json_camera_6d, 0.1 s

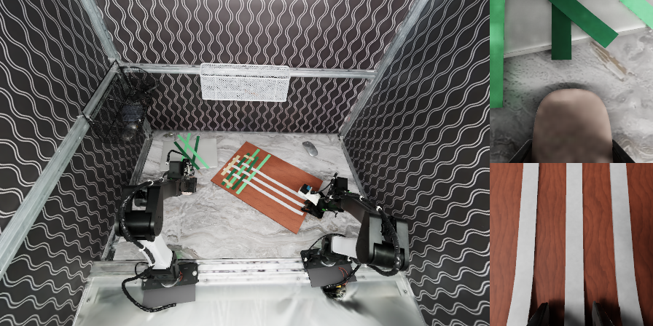R 279 199 940, -52 23 82, 56 -64 53, 34. L -274 100 992, 1 5 100, 100 8 -2, 55. Camera 885, 4 -60 -80
{"right": {"position": [0.279, 0.199, 0.940], "rotation": [-0.650, -0.732, -0.203, 0.555, -0.641, 0.530], "gripper": 0.034}, "left": {"position": [-0.274, 0.100, 0.992], "rotation": [0.085, -0.995, 0.050, 0.996, 0.084, -0.015], "gripper": 0.055}}

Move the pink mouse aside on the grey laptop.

{"right": {"position": [0.279, 0.199, 0.940], "rotation": [-0.650, -0.732, -0.203, 0.555, -0.641, 0.530], "gripper": 0.034}, "left": {"position": [-0.274, 0.105, 0.991], "rotation": [0.085, -0.995, 0.051, 0.996, 0.085, -0.015], "gripper": 0.044}}
